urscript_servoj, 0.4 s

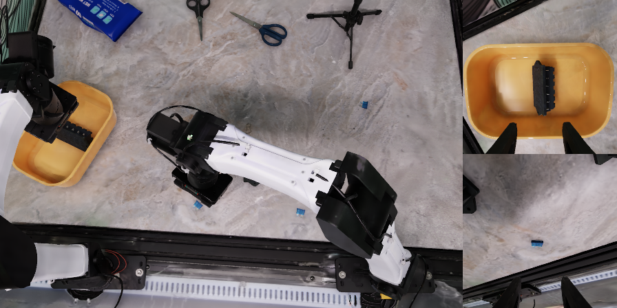R joints 62 122 102 -69 -15 96, 158 83 76, -21 13 -97, -56 -83 1, 39. L joints 6 87 71 -63 -16 -56, 296 383 139, 15 30 -94, 89 -45 0, 45. Camera -2 -5 845, 31 3 -95, 1 -100 -3
servoj([1.0775, 2.1253, 1.7735, -1.2026, -0.2549, 1.6796]) # right
rq_move(143) # right
servoj([0.1133, 1.5264, 1.2392, -1.0986, -0.2818, -0.9702]) # left
rq_move(126) # left

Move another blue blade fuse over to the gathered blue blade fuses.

servoj([1.0929, 2.1594, 1.7190, -1.0928, -0.2848, 1.7916]) # right
rq_move(142) # right
rq_move(125) # left
